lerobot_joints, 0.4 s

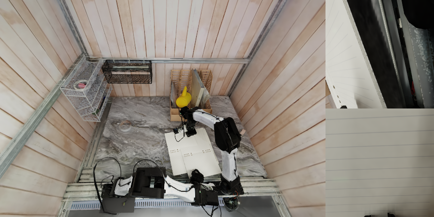R joints 26 121 90 -64 -1 -72, 336 -135 27, -10 -1 -100, 98 15 -10, 17. L joints -97 124 80 -32 -47 20, 69 -139 25, 70 -26 -67, -62 24 -75, 58. Camera -113 68 884, 63 -2 -77, -2 -100 1
{"right_j1.pos": 26.2, "right_j2.pos": 120.6, "right_j3.pos": 90.1, "right_j4.pos": -64.2, "right_j5.pos": -1.1, "right_j6.pos": -72.3, "right_grip.pos": 18, "left_j1.pos": -96.8, "left_j2.pos": 124.0, "left_j3.pos": 80.3, "left_j4.pos": -32.1, "left_j5.pos": -46.5, "left_j6.pos": 20.2, "left_grip.pos": 62}

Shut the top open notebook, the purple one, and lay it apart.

{"right_j1.pos": 26.8, "right_j2.pos": 119.8, "right_j3.pos": 88.3, "right_j4.pos": -64.4, "right_j5.pos": -1.4, "right_j6.pos": -71.9, "right_grip.pos": 17, "left_j1.pos": -96.6, "left_j2.pos": 122.1, "left_j3.pos": 80.1, "left_j4.pos": -31.1, "left_j5.pos": -46.2, "left_j6.pos": 22.0, "left_grip.pos": 62}
